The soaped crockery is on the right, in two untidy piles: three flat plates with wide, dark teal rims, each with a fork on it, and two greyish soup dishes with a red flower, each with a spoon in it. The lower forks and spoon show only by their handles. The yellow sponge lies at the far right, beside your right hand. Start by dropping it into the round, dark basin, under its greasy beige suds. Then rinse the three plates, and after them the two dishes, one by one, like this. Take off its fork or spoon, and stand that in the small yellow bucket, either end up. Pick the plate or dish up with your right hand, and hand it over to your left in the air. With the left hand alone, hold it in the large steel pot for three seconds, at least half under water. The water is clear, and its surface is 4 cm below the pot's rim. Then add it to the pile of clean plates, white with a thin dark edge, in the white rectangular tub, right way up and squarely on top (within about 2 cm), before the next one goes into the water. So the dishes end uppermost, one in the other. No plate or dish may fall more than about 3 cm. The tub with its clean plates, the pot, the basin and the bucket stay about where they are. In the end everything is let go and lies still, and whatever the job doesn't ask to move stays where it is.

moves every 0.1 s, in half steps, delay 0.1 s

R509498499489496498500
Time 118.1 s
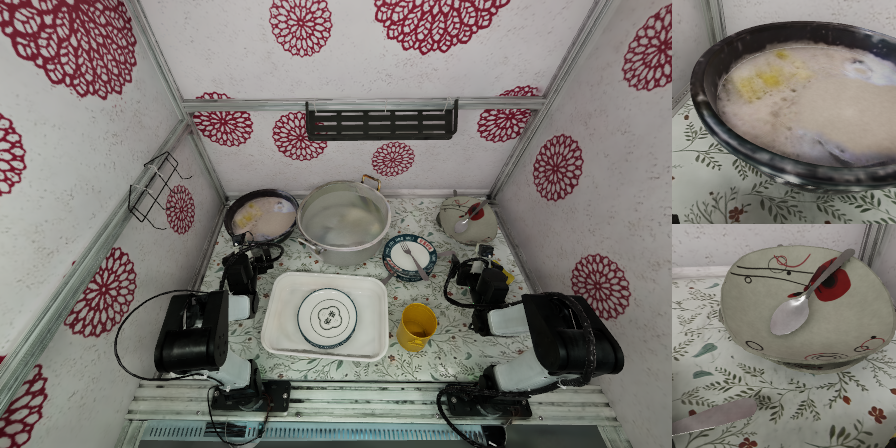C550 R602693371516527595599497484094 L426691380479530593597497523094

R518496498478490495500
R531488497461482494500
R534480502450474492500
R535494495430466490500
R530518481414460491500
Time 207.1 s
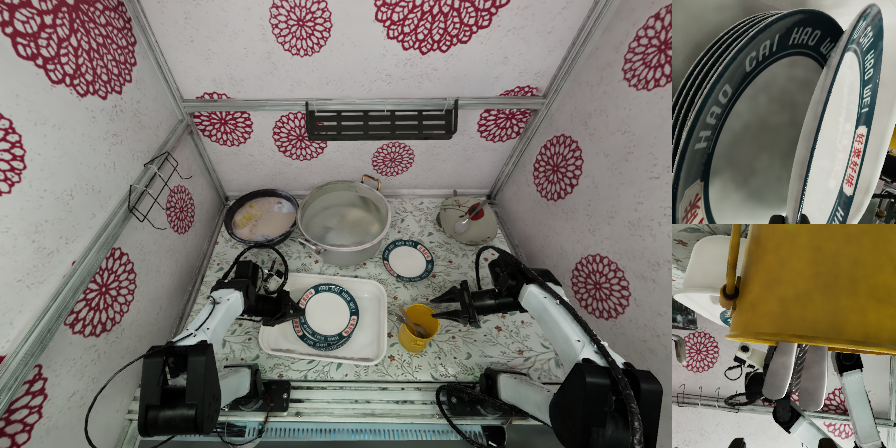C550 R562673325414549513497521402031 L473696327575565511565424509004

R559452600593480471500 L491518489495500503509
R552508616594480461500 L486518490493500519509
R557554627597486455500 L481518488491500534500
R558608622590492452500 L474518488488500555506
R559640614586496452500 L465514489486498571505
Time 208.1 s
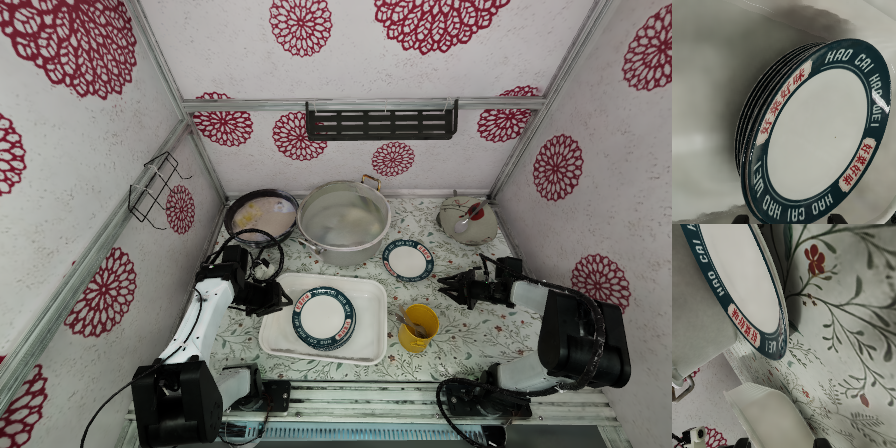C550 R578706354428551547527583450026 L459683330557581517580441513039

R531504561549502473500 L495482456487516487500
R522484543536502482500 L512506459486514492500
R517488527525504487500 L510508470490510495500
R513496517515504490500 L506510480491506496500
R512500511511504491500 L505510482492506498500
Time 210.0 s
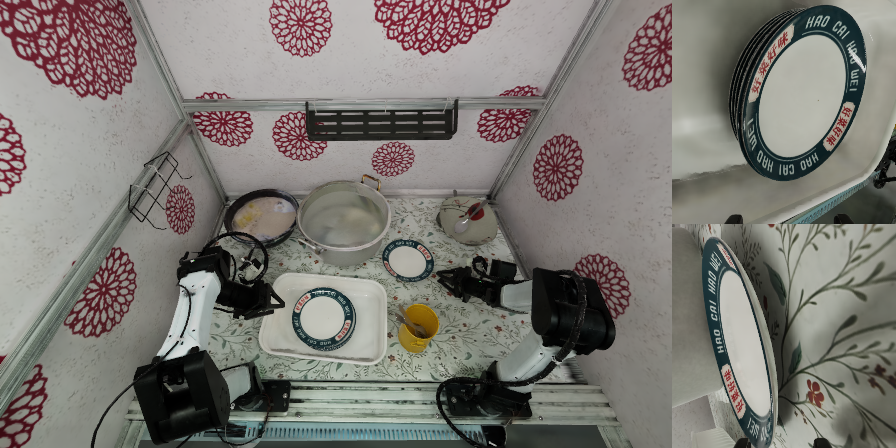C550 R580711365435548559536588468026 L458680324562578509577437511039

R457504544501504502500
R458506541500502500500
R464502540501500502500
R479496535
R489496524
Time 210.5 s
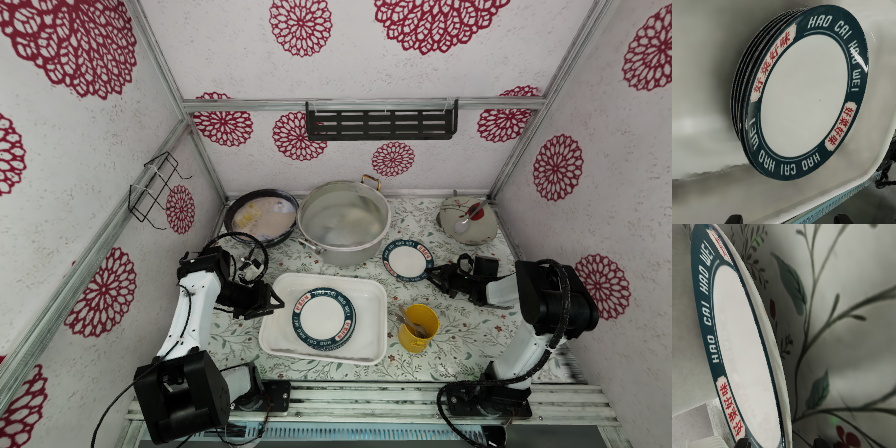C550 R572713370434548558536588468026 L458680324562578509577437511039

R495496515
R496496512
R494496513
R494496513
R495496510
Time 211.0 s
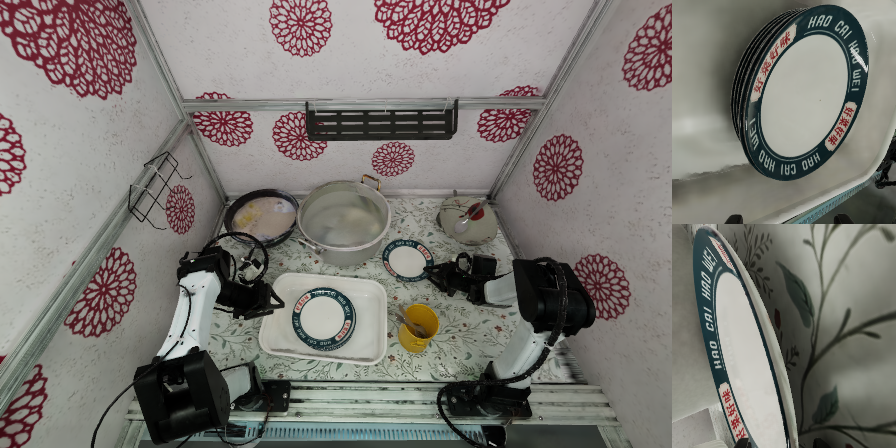C550 R572713371434548558536588468026 L458680324562578509577437511039

R497496507
hold
hold
hold
hold
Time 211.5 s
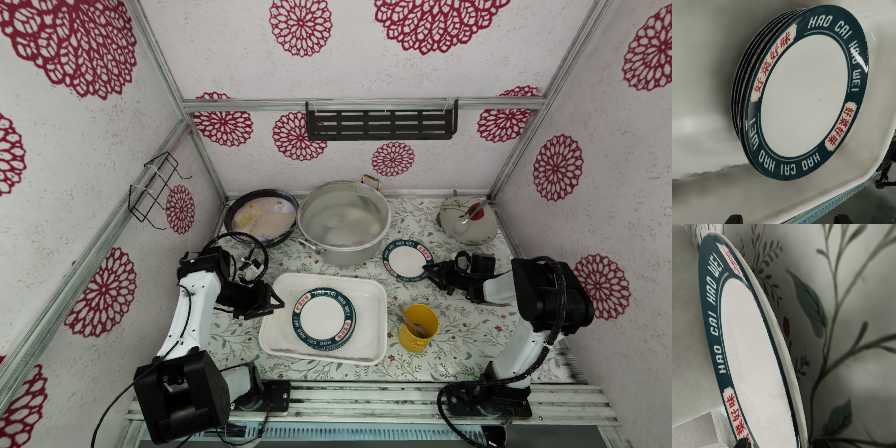C550 R572713372434548558535588468026 L458680324562578509577437511039

hold
R499500498500500500474
R499500498500500500474
R499498498500500500491
R499496498
R499496498
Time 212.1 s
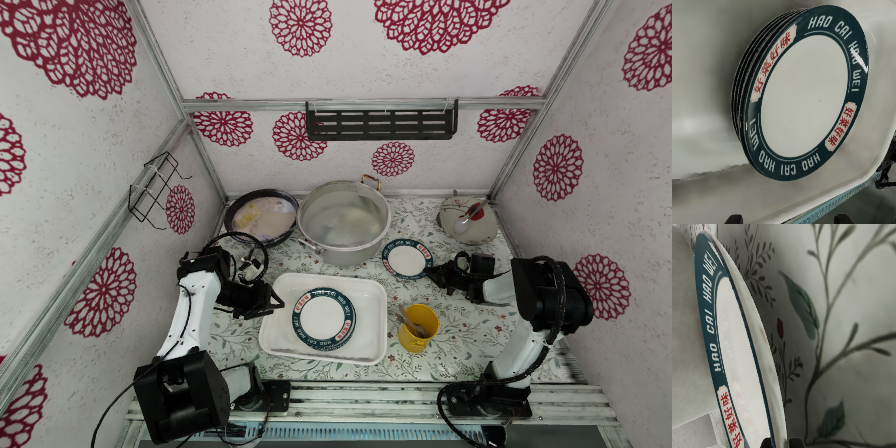C550 R572713372435549558536587467004 L458680324562578509577437511039

R499496498
R505472497503498501497
R511450495506498501497
R522404490508496502497
R529360489513494501497
R531314497519492504497
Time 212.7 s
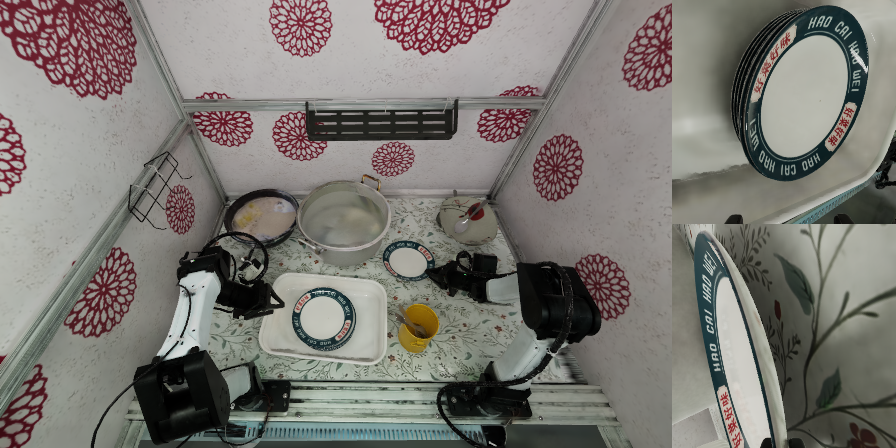C550 R575708368436552557536585462004 L458680324562578509577437511039

R523284502523488507497
R492282495520484509497 L518484521502492492500
R465296482512482511497 L536470546505484485500
R411350479506482513497 L563444581510472475500
R364392484501484513497 L580420610515462467500
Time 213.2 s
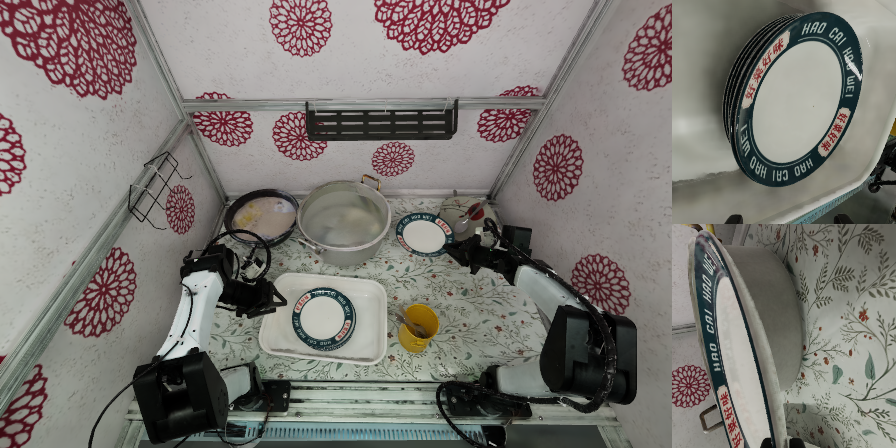C550 R577673371437548561538588471004 L462679327564576510575435516039

R335428494500486512497 L588400631520454461500
R340438509503496508497 L592390641523450457500
R356426530512506507497 L591384643521448456500
R360414549519512507497 L592376648525446453500
R378408558524512511497 L576382639524450459500
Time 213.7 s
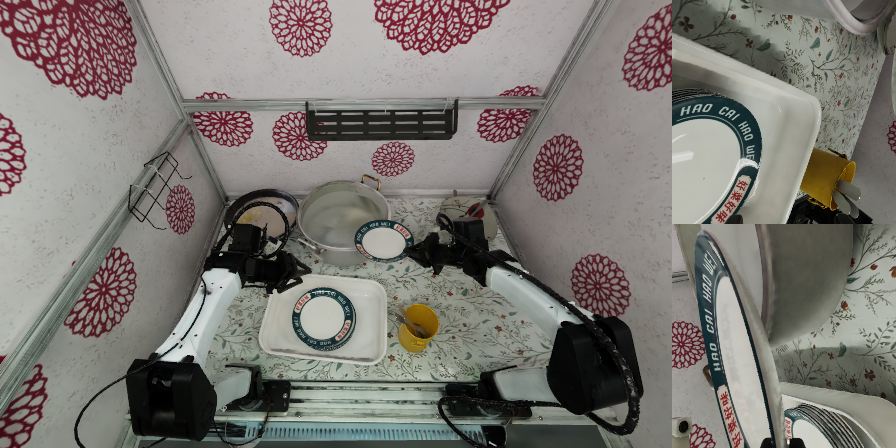C550 R541673365431556546542583463004 L480667347572562531555421528039

R396406559527512513497 L563394628522454464500
R438408556529514515497 L535416596519466474500
R470408550530512514497 L515432564519476481500
R490410547531510516497 L502444541519484488500
R492408543531508516497 L501454528517490494500
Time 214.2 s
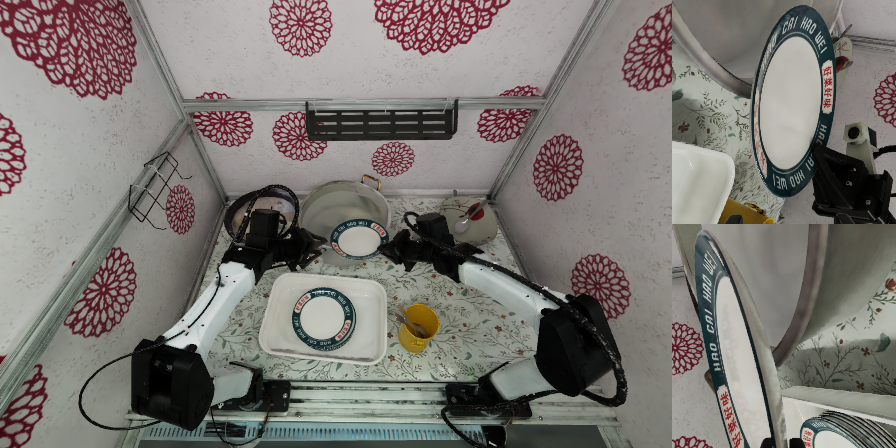C550 R529673367433558547543581461004 L488659361572551546539414534039

R490408540531504516497 L500458522517494496500
R489408538531502516497 L502462518517496496500
R489414535531500516497 L502464515515498498500
R492430529527500513497 L502470511512500497500
R496450519521500510497 L502480503508500497500
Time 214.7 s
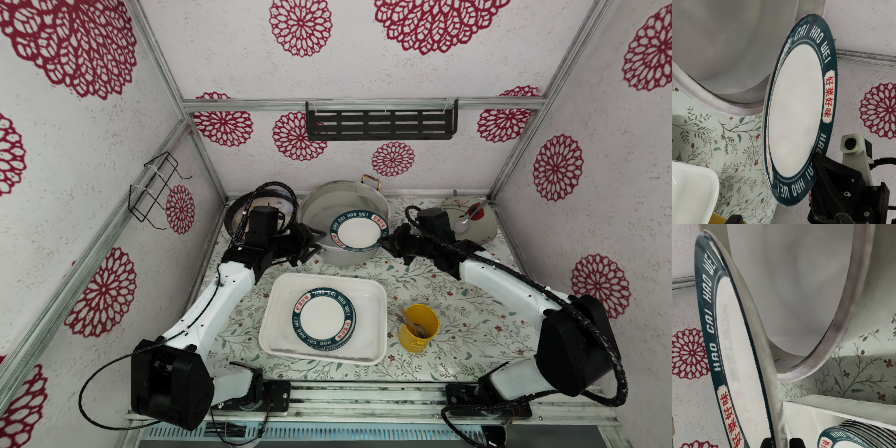C550 R528666371432551553539586466004 L488656364571548551537412531039

R496466509514500508497 L502490499
R498474504510500505497 L501498497
R498480501507500503497
R499486498 L501504497
R501492497 L501504497
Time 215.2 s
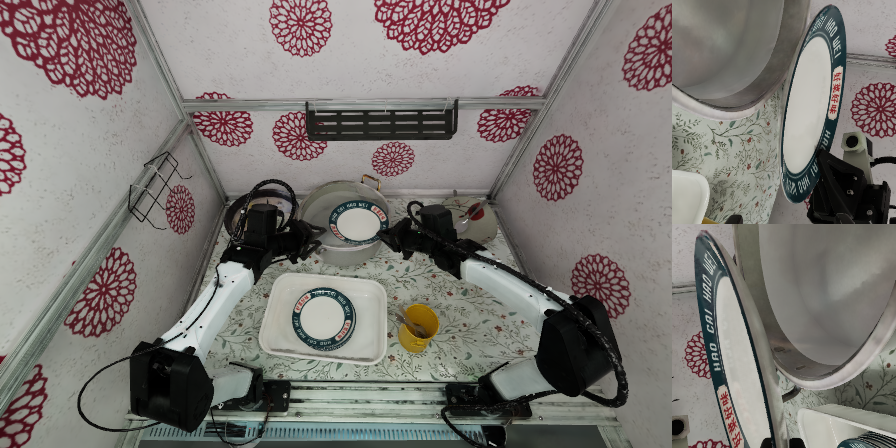C550 R528662373431546556536589471004 L488654364572546552536411529039

R499496498 L501504497
L501504497
L501504497
L501504497
L501504497
L499504498
L499504498
L499504498
L499504498
L499504498
L499504498
L509510511
L519514523
L528520529
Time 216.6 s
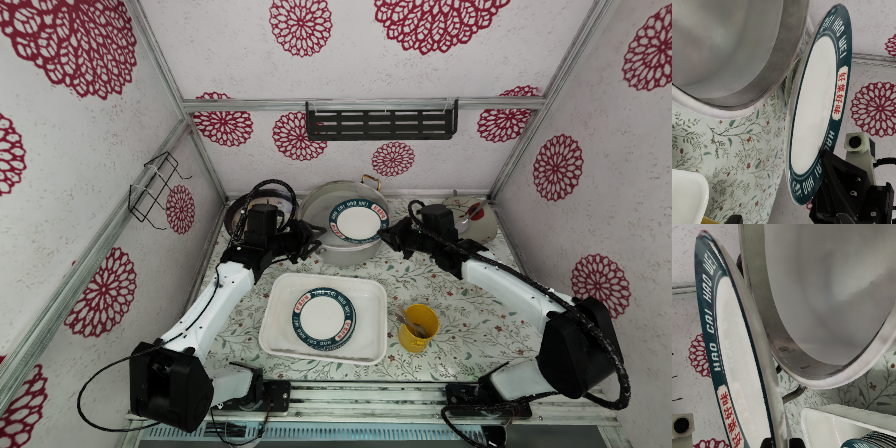C550 R528661373431546556536589472004 L489654364572546552536411529039

L533522536
L537518543
L543516549507498500500
L540514548507496500500
L536508548509496499500
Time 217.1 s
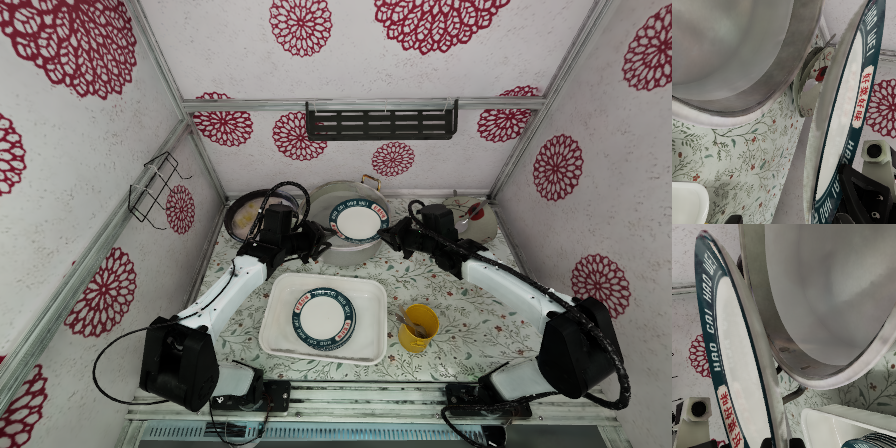C550 R528661373431546556536589472004 L497662368573549548538413531039

L520492539511496498500
L510484531511496498500
L506482525508496497500
L504484521506496498500
L505488518506496498500
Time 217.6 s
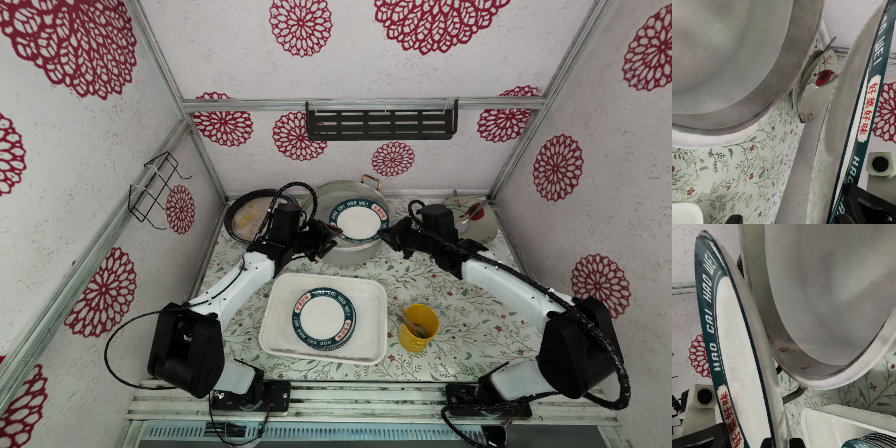C550 R528661373431546556536589472004 L499662371573548550537412530039

L505490518504498500500
L504492514
L502496511
L500500504
hold
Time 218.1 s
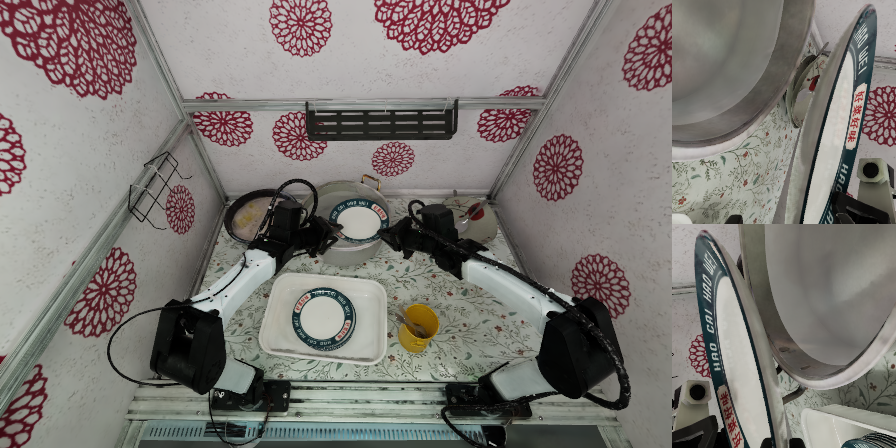C550 R528661373431546556536589472004 L499661373572546552536411528039

hold
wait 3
L500500500500500500461
L500500500500500500461
L500500500500500500484
hold
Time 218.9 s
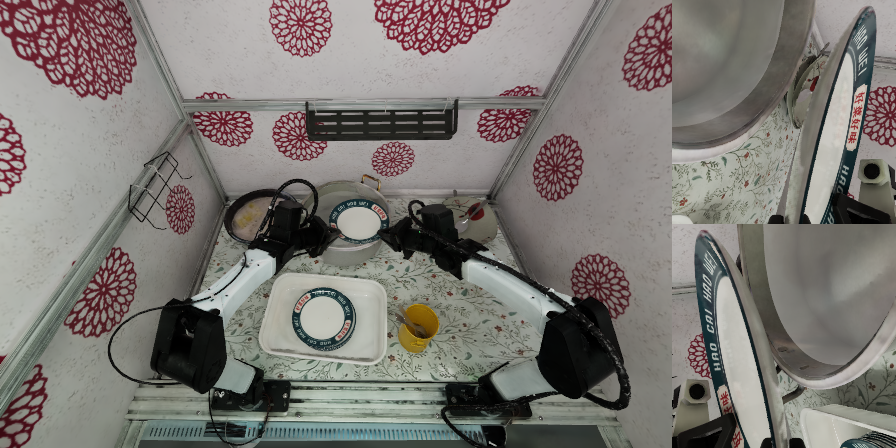C550 R528661373431546556536589472004 L499661373572546551537411528005

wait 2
R506526494491500496497 L502474503508500495497
R509550487482502490497 L507450507518502491497
R513566483476502489530 L510432508524504489497
R515582476470502486531 L511418510529504486497
R517584478470502486521 L511418510529504486497
R516590473469502484500 L511416510531504485497
R539574456469502484500 L513416509532506487497
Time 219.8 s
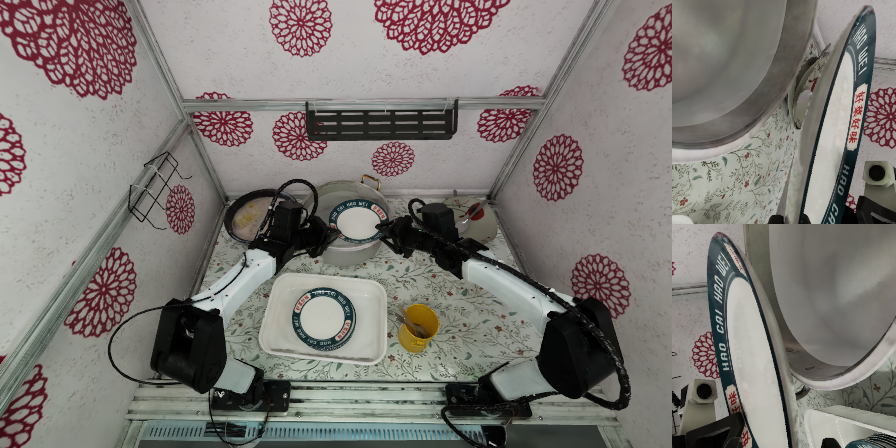C550 R528660373431545557535589472034 L499662373572547552537412529005

R560558441470502486500 L513418509532506487497
R606548435471500473500 L511416510532506487497
R639554435473498461500 L511418510532506487497
R659592463470494438500 L513418509530506488497
R660614483471488424500 L512422507530506488497
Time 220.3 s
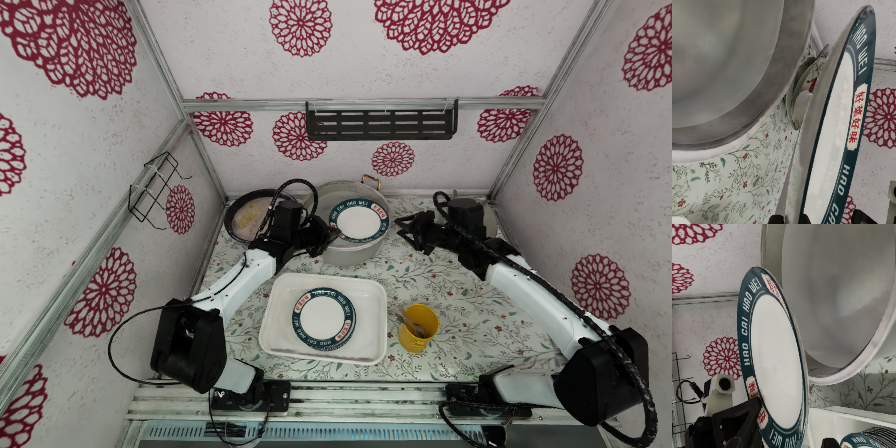C550 R546650371437546563541588477034 L500660374572545552536411528005

R658628494470484415500 L510430505526506488497
R656642496467482412500 L507446503521504492497
R657648493465480411500 L505468504513502494497
R658644492466480413500 L502492503
R657626497471482414500 L499506503
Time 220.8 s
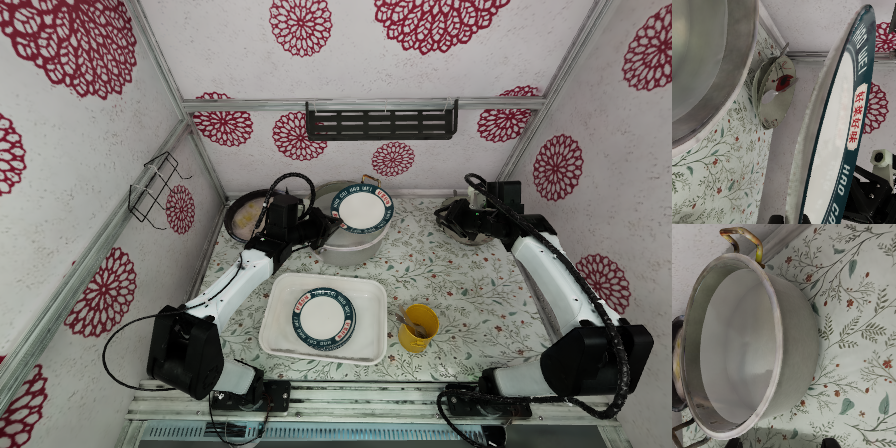C550 R576653381463564567577561484034 L501650375576534555531406515005

R656612503477482415500 L499512503
R656600510481484417500 L494524528489498509497
R658596518483488418500 L490532551484498515497
R638588519484490427500 L483550589472496527497
R619580519485492436500 L474574612460494535497
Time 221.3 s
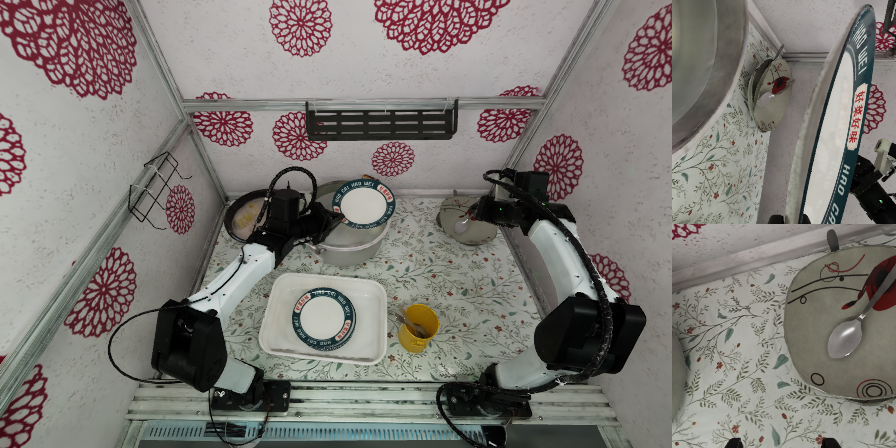C550 R606656391495568573598518490034 L503647381576536555534407514005

R574576505480494458500 L464600618451492543497
R541578490475496476500 L458620610446492546497
R516584480470498490500 L465644575445492544497
R507592474467498497500 L471662544445494544497
R506596472465500501500 L479674508448496540497
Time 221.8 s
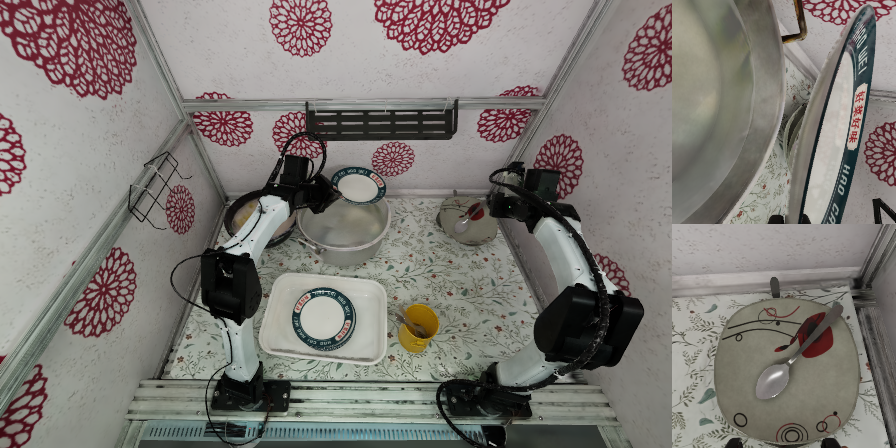C550 R615654395506563578600500493034 L500658407564558550551419530005

R505598471465502501500 L486676492452496536497
R504594469466502503500 L488672481457496532497
R500578467470502505500 L494664480461496532497
R497558469477502505500 L499648479465498527497
R497534476483502504500 L495636477467498526497
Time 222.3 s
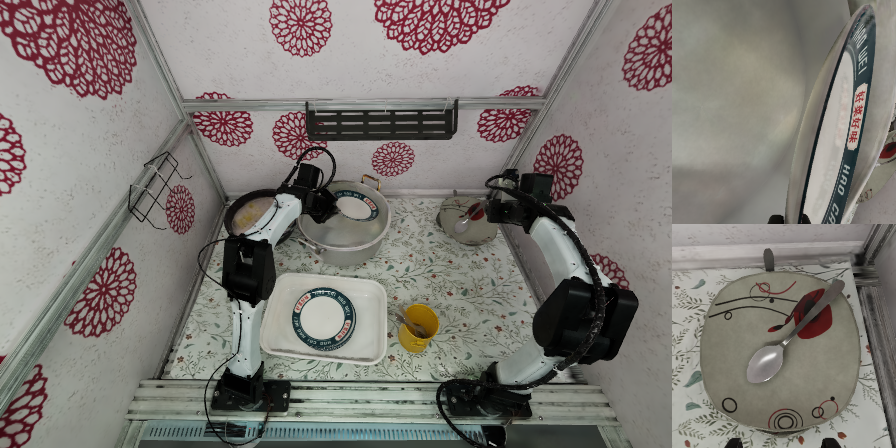C550 R616663393506571570600498493034 L500681410552575541562434542005

R496518483489500502500 L488602477472498520497
R497508492 L483572477477496517497
R496502498 L483548477480496513497
L485542476480498510497
R499496503 L487542475480498510497
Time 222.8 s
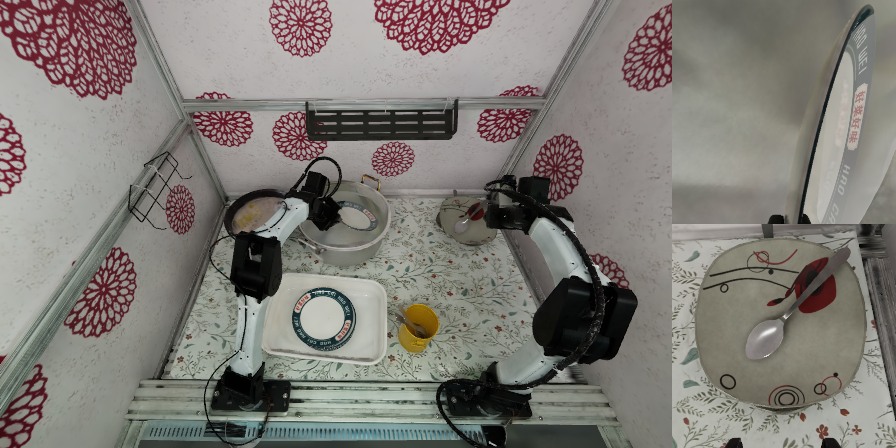C550 R615666391506574567600499492034 L500688410549578539565438544005

R499496503 L486548474478498510497
R499496503 L486550471478498510497
R499496503 L487544473481498507497
R499496503 L490530478485498507497
R499496503 L495514484490500504497
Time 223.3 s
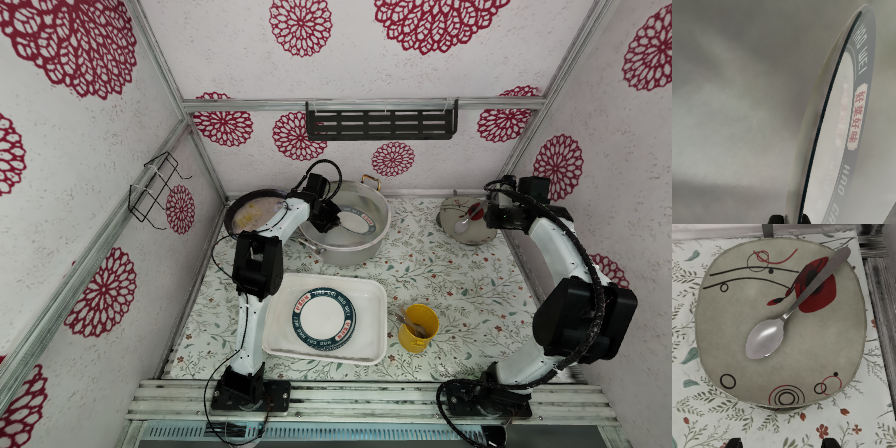C550 R615666391506574567600499492034 L499693408546582534566443549005

R499496503 L496510490
R499496503 L498506494
R499496503
R499496503
R499496503
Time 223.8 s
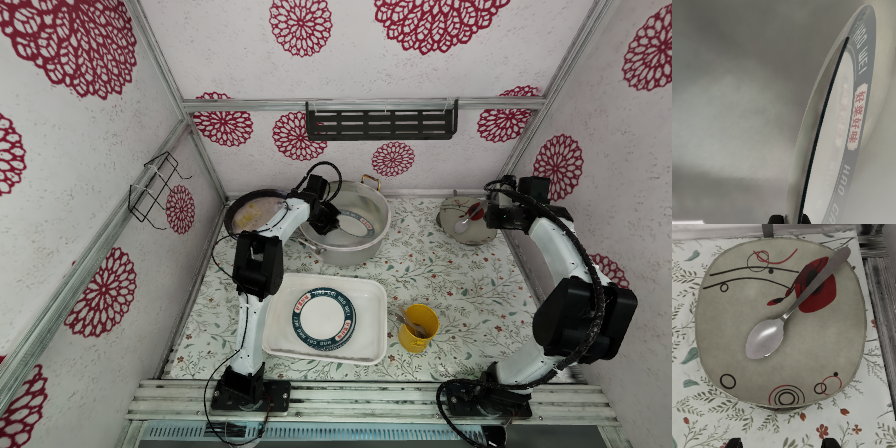C550 R615666391506574567600499492034 L498694406544584531567446550005

R499496503
R499496503
R501496502
R501496502
R501496502
R499496503
R499496503
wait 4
R503522524502518503500
R507544548503534508500
R515578583503562512500
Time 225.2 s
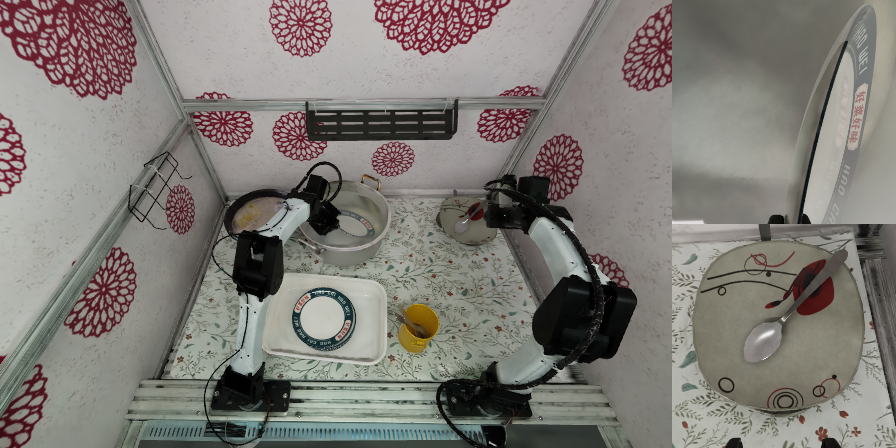C550 R616668393509574567599500487034 L498694406545584531567446550005

R515600606505580516500
R521604619510596515500
R530598618512604516500
R538584597515590512495
R542578573513574509495
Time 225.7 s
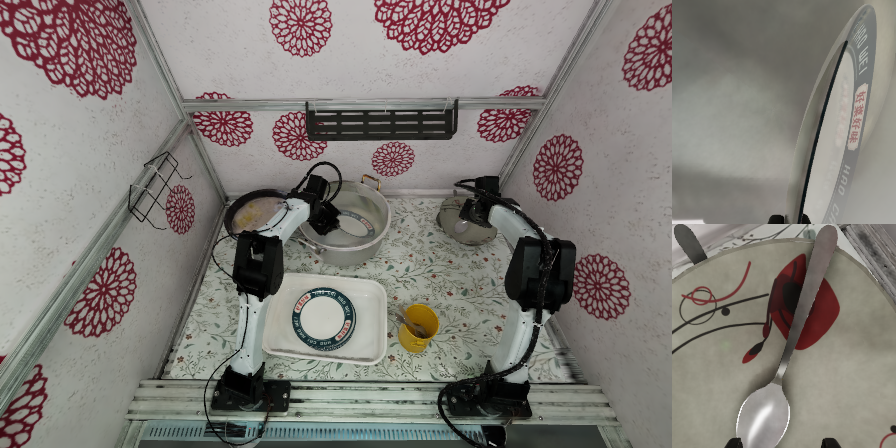C550 R618692418531576557582508444032 L498694406545584531567446550005

R538568533508550505500
R531558518504530502500
R520544506502518499500
R518530510503512498500
R514514508503508498500
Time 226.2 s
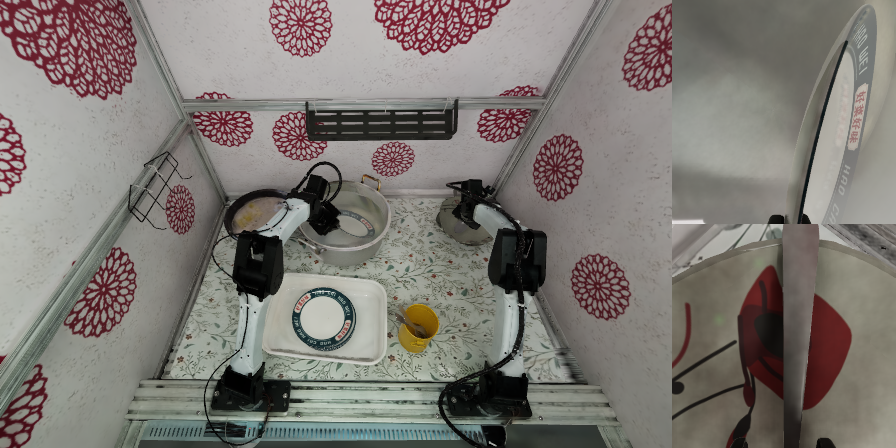C550 R622705424539576551570511430029 L498694406545584531567446550005

R511506502503508498500
R507500500502506496500
R509502499501506497500
R508502497501506497500
R508504497501506497500
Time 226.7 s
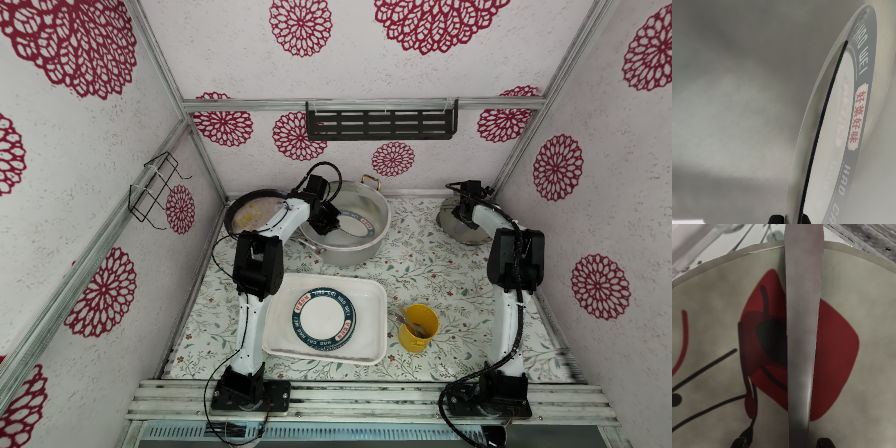C550 R622705425540575552570512429029 L498694406545584531567446550005

R505506497
R505506497
R502508496
R502506496
R501506497
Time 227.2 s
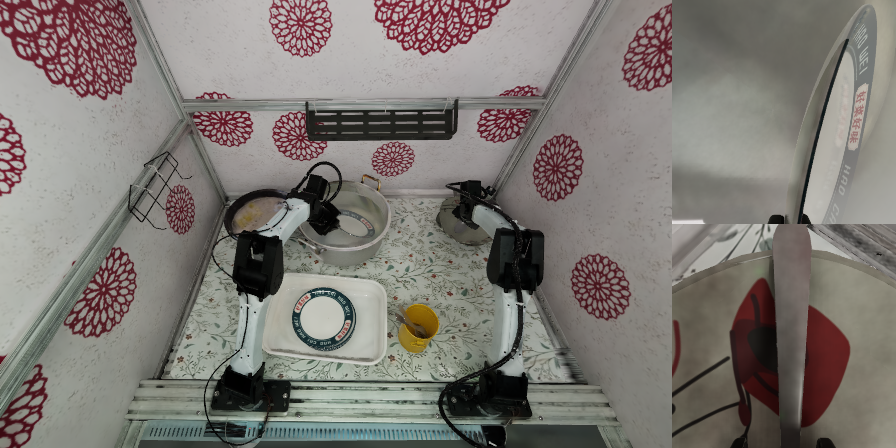C550 R623705425542575552568512428029 L498694406545584531567445550005

R501504497
R498504497
R498504497
R498504497
R500504496
R500504496
R501504497
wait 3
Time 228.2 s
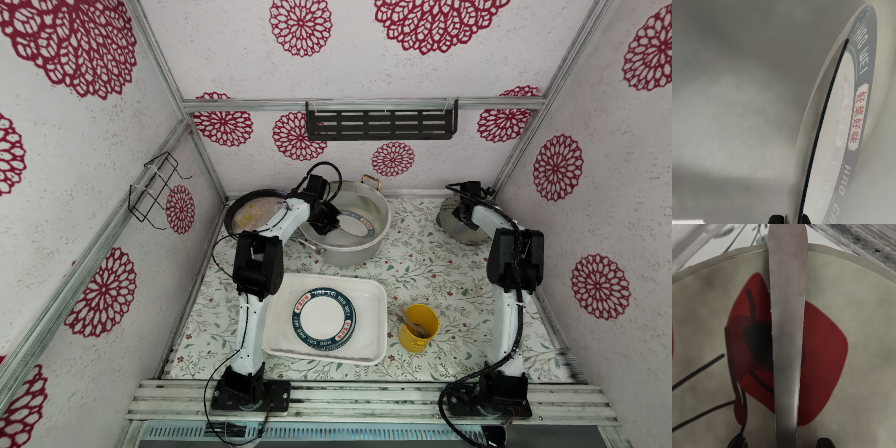C550 R623705424542575551568511428029 L498694406545584531567445550005

R498498501498498501471 L498472497502500496497
R498498501498500501471 L494444494506500494497
R498498501498500501490 L491400489510500489497
R498498501500498500491 L489356483514500484497
R498498501500500500491 L480320472516502480497
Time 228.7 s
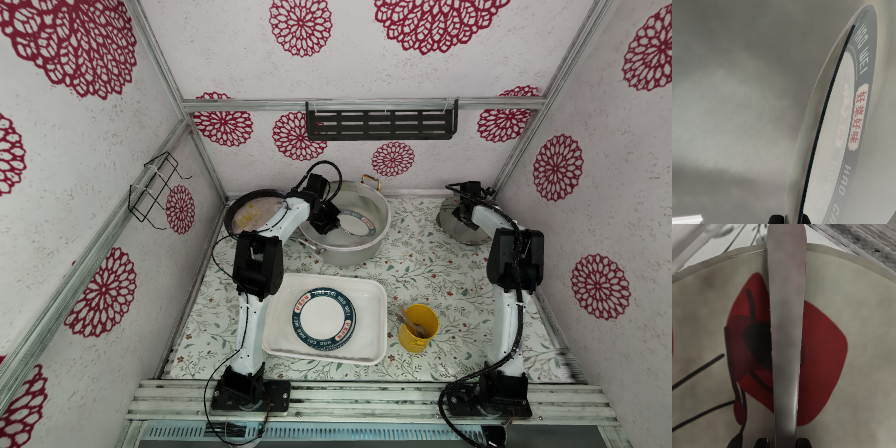C550 R623705424542575551568511428010 L499691406547583531566444550005

R498498501500500500491 L475294464519502478497
R490468488 L463318424517512482497
R484436475 L458358382510520486497
R466394443496500509491 L454414342500530493497
R449352416496500517491 L454456323492534495497
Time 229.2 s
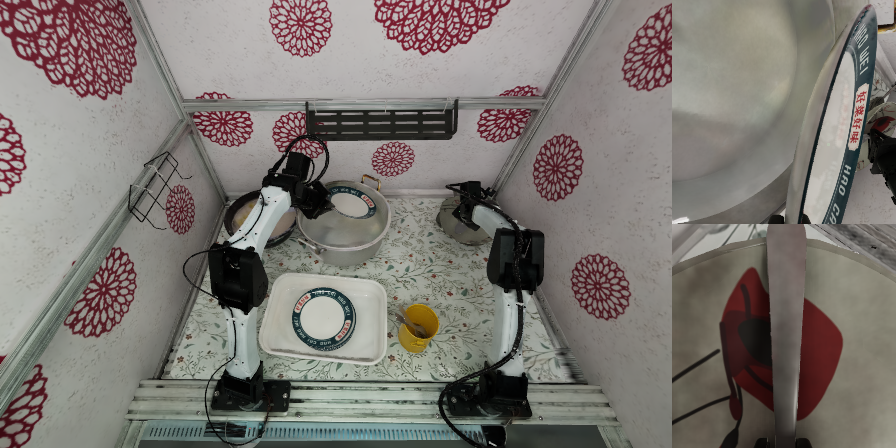C550 R623704421542577548568509427010 L493659395557573537562432538005

R423342386496500535491 L454488320491536496497
R403362363496502553491 L454502320492536495497
R395404342487504565491 L456514322497536492497
R389438333478504573491 L459520324500534488497
R384448332476504577491 L463534327501534483497
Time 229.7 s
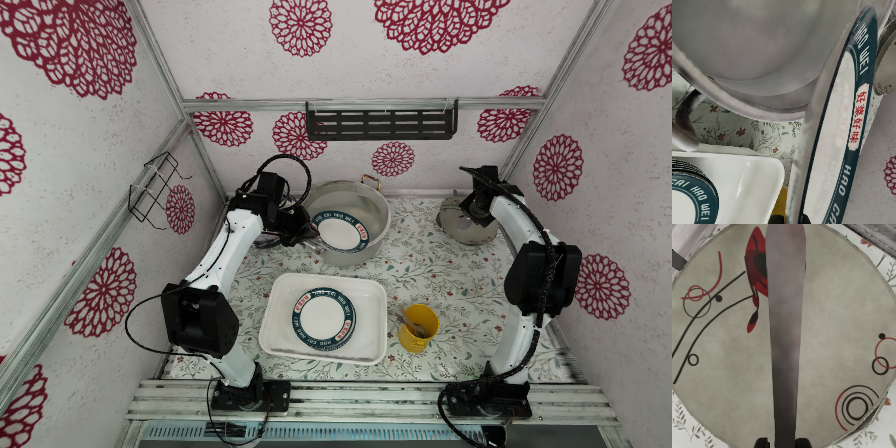C550 R609678400520586546562525425010 L482660363563573524568432527005

R381444332475504580491 L466546332502532480497
R380436330477504579491 L470558337500532478497
R380430330478504581491 L473564339499532477497
R381430327478504581491 L486576362498528478497
R381430327478504581491 L493588381497526476497
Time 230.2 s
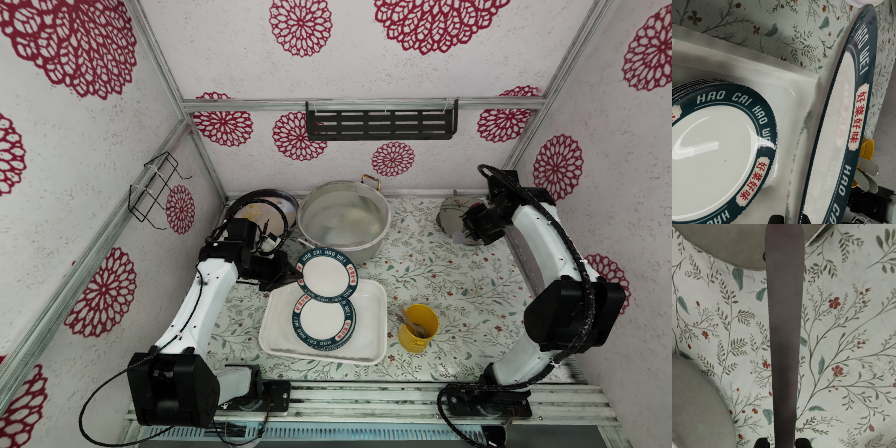C550 R589666371481592535544540420010 L472671336570569519567427514005

R381430327476502582491 L507586417493520478497
R382428329476502582491 L512576448493514481497
R382430329474502583491 L518540469496510483497
R380432330474502583491 L519514478495506482497
R384452332470502583491 L518502477491504482497
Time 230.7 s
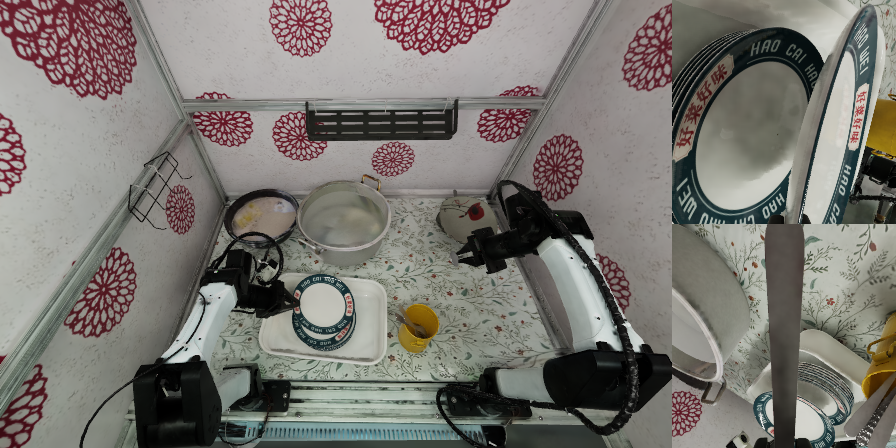C550 R571654341444578528521546414010 L471685330572568516567426506005

R385472334467500583491 L518502469485502481497
R405498354461500572491 L518504465481502481497
R424508380460500564491 L519504462481502481497
R453534445464504537491 L516502466482502483497
R471562492466508517491 L512498474484502486497
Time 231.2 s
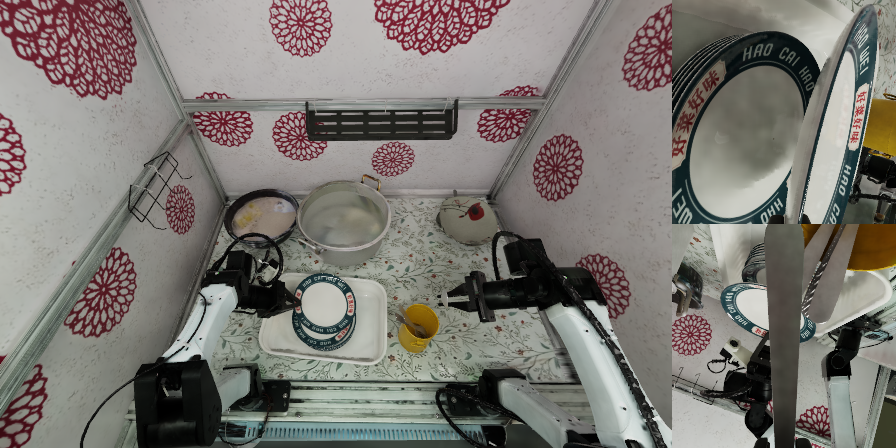C550 R555657315419557515504531405010 L472685328575565514564424507005

R483578518469508503491 L508496483489500490497
R490592525471508495491 L504498491494500494497
R494598525473508491491 L501500494
R497598521474508488491
R496586512475506490491
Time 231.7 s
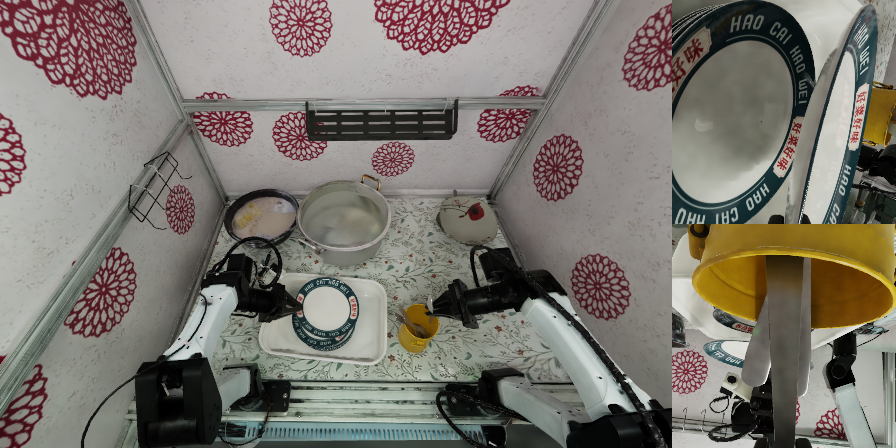C550 R554676319422563504500507400010 L473685326578562511561421510005

R496570505479504492491
R496542498486502497491
R496520493
R496506490
R494504487
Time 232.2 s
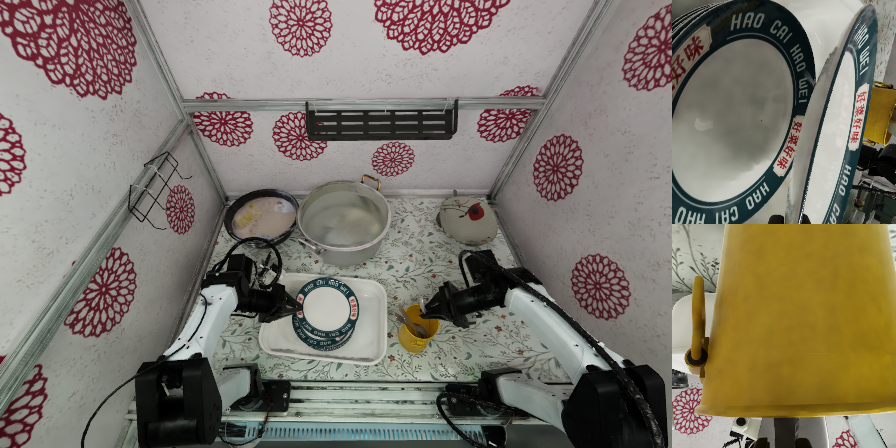C550 R554684321425566501498498400010 L473685326578562511561421510004

R496504486
R495504484
R496502486
R496498490
R497496495
